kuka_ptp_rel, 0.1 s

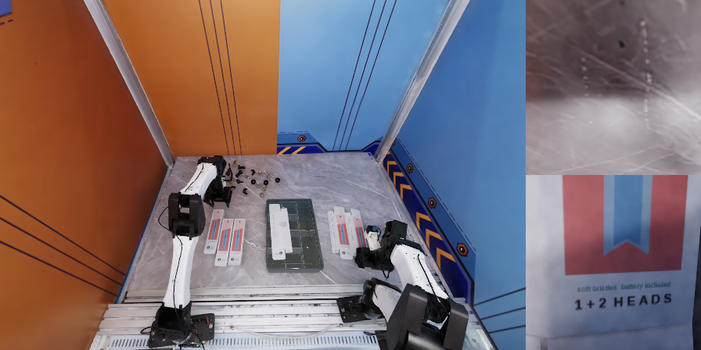R joints -30 55 22 -45 -9 -18, 144 -357 14, 24 4 -97, -20 -98 -9, 69. L joints -13 148 135 -82 2 -4, 461 198 27, -9 1 -100, -14 -99 0, 66. Camera -123 35 847, 67 -4 -74, -10 -99 -3

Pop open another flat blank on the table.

R: PTP_REL {A1 0.10, A2 0.07, A3 0.00, A4 0.14, A5 0.01, A6 0.09}
R: GRIP(69.7)
L: GRIP(66.0)
